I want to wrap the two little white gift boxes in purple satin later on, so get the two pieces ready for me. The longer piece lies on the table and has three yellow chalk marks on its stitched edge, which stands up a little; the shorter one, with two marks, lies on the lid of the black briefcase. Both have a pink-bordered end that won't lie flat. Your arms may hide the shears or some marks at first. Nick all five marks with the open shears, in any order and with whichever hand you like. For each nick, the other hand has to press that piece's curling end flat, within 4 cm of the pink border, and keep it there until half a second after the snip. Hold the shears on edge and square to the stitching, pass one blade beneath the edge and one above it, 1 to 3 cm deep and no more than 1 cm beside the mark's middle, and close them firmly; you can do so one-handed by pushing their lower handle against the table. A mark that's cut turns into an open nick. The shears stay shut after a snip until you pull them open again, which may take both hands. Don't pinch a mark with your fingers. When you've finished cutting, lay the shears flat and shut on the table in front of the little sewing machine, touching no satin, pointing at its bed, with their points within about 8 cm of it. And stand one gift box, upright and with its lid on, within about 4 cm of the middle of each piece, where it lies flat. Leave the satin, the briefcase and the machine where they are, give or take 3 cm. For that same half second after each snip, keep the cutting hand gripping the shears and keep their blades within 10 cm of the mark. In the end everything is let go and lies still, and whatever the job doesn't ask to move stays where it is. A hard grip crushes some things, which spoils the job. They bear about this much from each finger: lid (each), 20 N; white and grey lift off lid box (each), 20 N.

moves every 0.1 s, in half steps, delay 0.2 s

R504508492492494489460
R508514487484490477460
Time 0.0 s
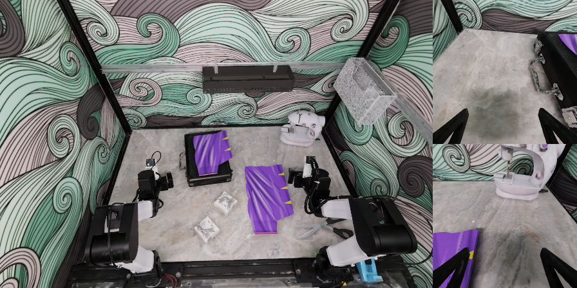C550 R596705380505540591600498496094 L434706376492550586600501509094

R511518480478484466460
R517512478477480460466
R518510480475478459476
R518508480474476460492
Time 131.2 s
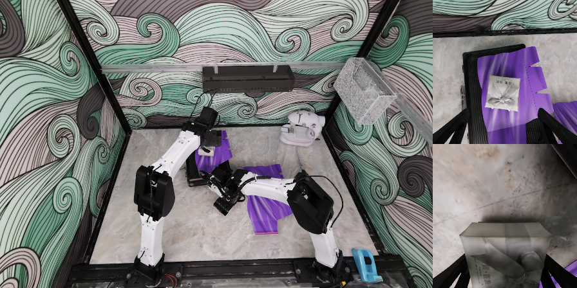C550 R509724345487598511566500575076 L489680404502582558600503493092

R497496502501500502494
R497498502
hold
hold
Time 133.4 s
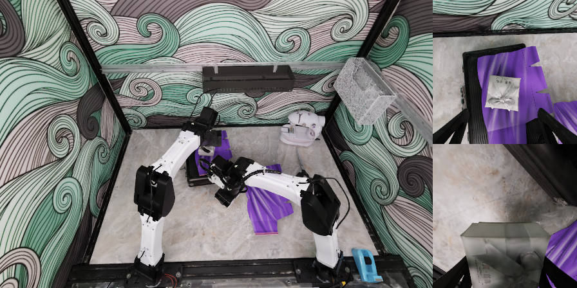C550 R511708346487598511565500576070 L489680404502582558600503493092

R504494499
hold
R502508499
R502508499
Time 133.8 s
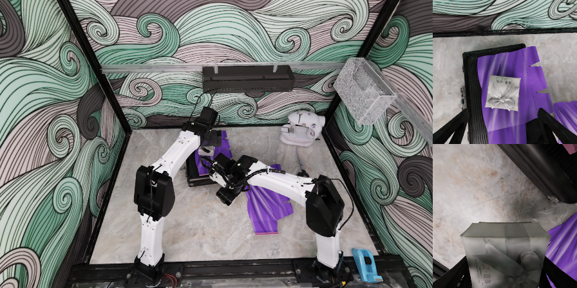C550 R511705346485598512565500576070 L489680404502582558600503493092

R502508499
R502508499
R502506499
hold
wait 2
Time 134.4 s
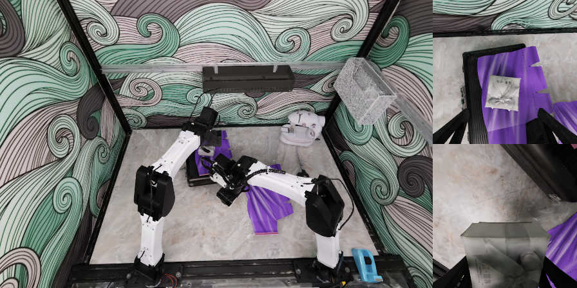C550 R512706346486598512565500576070 L489680404502582558600503493092

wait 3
R524500510500514500500
R551500520500526500500
R573496527501538502500
R576486532505544504500
R571482531506546505500
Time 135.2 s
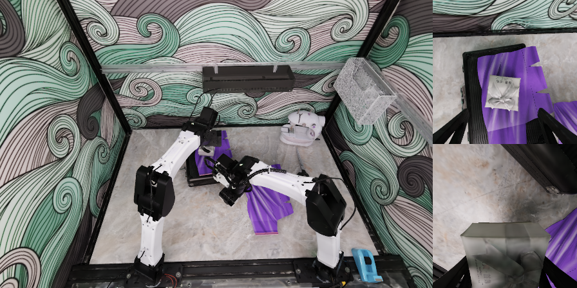C550 R519708348489599510572501570070 L489680404502582558600503493092

R569484532508546504500
R569490532507546503500
R572494532506546501500
R568498533506548501500
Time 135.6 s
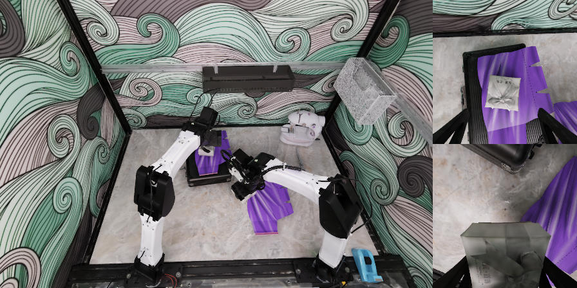C550 R530707351489599513584502554070 L489680404502582558600503493092

R565504530504548499500
R561516528506548498500
R557524525506546498500
R543532523506534498500
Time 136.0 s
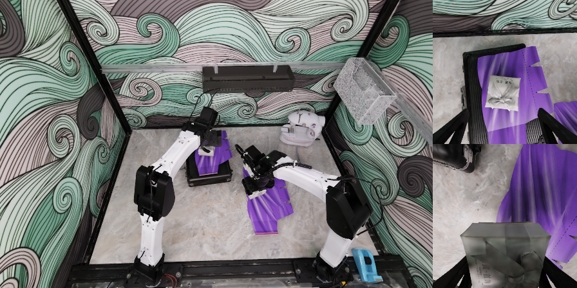C550 R542709355493599515595502530070 L489680404502582558600503493092

R531532522509520499500
R519528521509510499500
R513524518507506500500
R510520517506504498500
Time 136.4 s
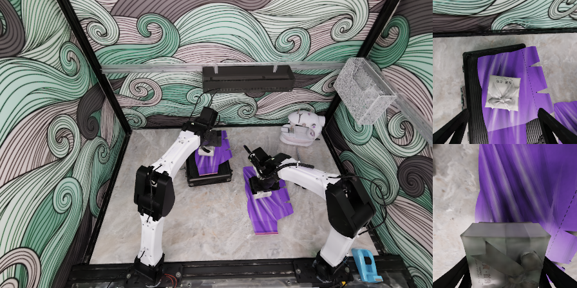C550 R549715357496599516598502518070 L489680404502582558600503493092

R506520515506504498500
R505524511
R509526509
R509522509
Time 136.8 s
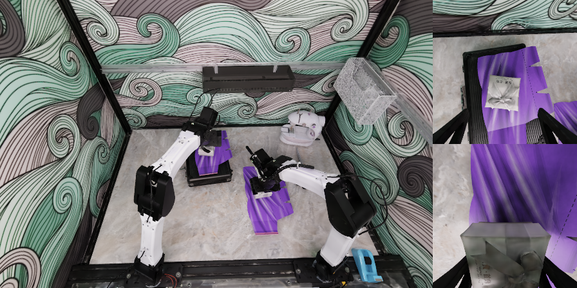C550 R549717358494598518599503517070 L489680404502582558600503493092

R507524507
R506526505
R506526505
R505520504498500494500
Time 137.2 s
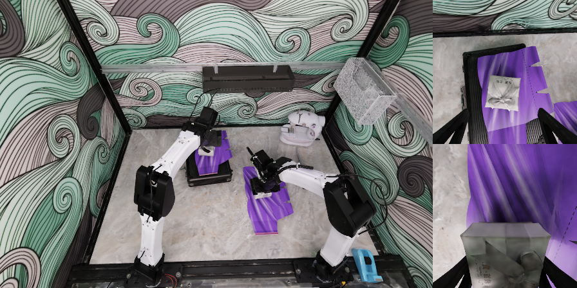C550 R549719359494598519599503516070 L489680404502582558600503493092

R505516504
R507512503
R505510504
R507510503
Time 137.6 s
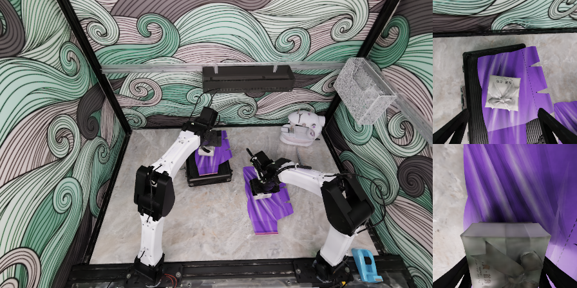C550 R549721359494598519599503516070 L489680404502582558600503493092

R505508504
R505504504
R503500505
R501498504
R501498504
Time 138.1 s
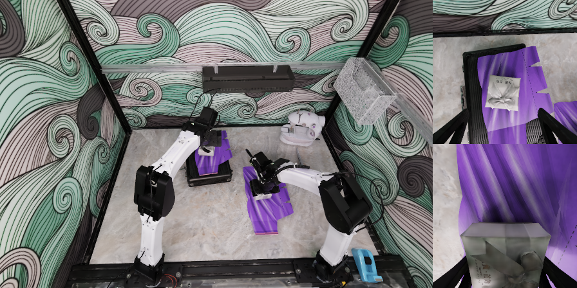C550 R550722359496598518599501516070 L489680404502582558600503493092

hold
hold
hold
R500498503503500500522
R500498503503500500522
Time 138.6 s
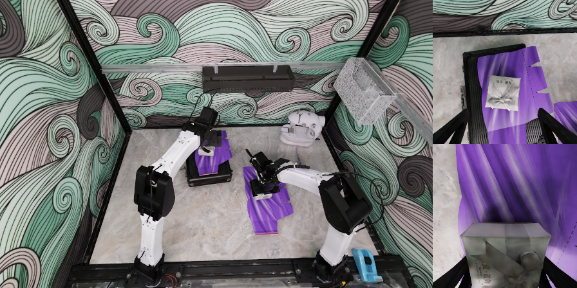C550 R550722359496598518599501516070 L489680404502582558600503493092

R498498501501500502512
hold
hold
R498500497
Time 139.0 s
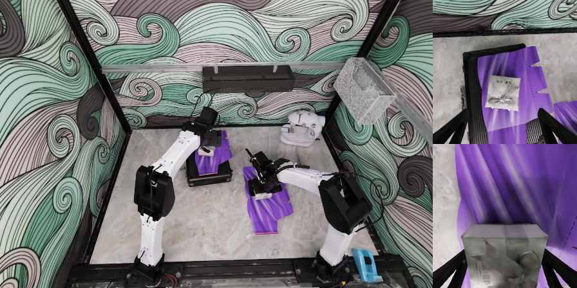C550 R551722360497598519599500516091 L489680404502582558600503493092

R497480495
R498462494
R499440491
R499422491
R499408488
R502404482
R505402477
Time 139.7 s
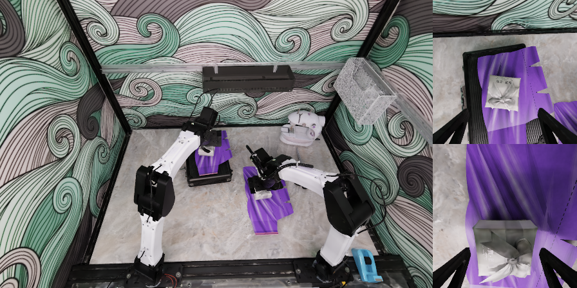C550 R550713360496598521599500516091 L489680404502582558600503493092

R506400471
R506428471493500497500
R508458473493500497500
R508486473493500497500
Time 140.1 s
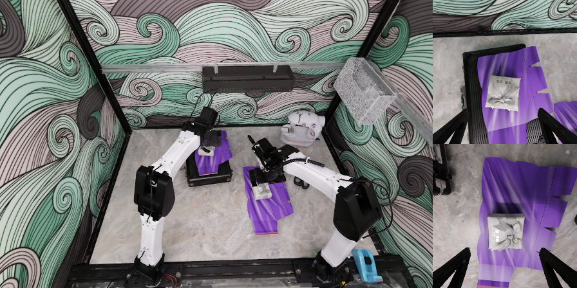C550 R550701361495597522599501516091 L489680404502582558600503493092

R504492478
R500492483
R500490486
R502490489
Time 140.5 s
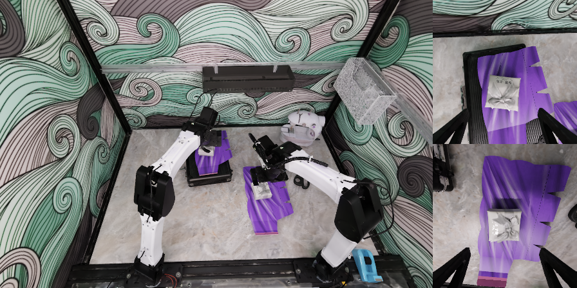C550 R551698359497598519599500516091 L489680404502582558600503493092

R500492493
R498496494
R498502497
R496504498
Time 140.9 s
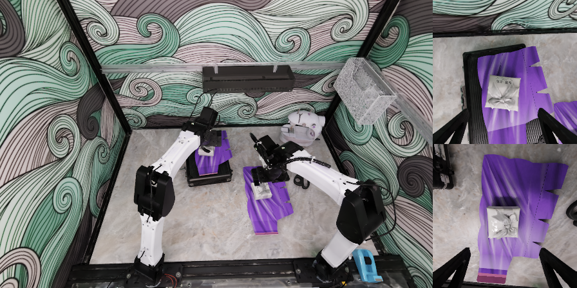C550 R551697358497598520599500516091 L489680404502582558600503493092

R497504500
R499504498
hold
hold
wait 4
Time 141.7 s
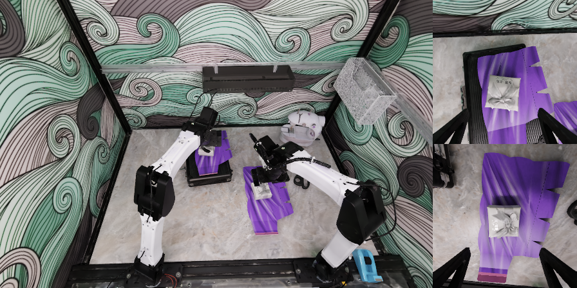C550 R551697357497598519599500516091 L489680404502582558600503493092

hold
hold
hold
hold
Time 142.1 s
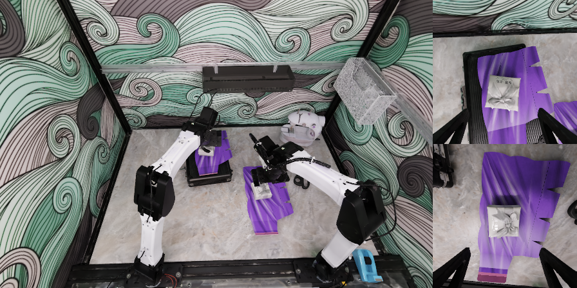C550 R551697357497598519599500516091 L489680404502582558600503493092

hold
hold
hold
hold
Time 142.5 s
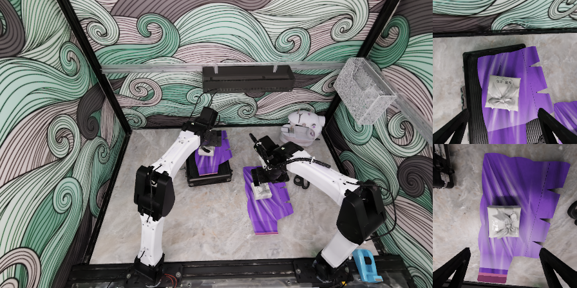C550 R551697358496598519599500516091 L489680404502582558600503493092

hold
hold
hold
hold
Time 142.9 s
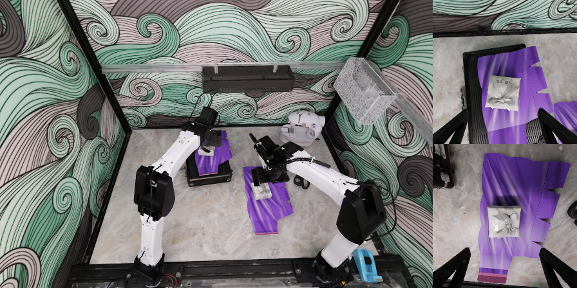C550 R551697358496598519599500516091 L489680404502582558600503493092

done
